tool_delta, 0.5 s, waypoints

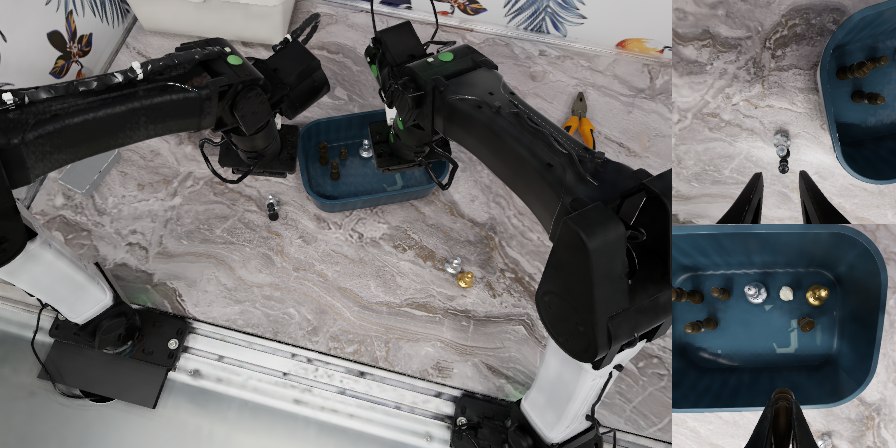R 95 608 372, -2 97 23, 99 -2 16, 12. L -108 607 362, -3 97 22, 100 5 -7, 28. Camera 722, -1 92 40, 100 1 0

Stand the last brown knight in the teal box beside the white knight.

R534490529503499498488 L463491501494502506501
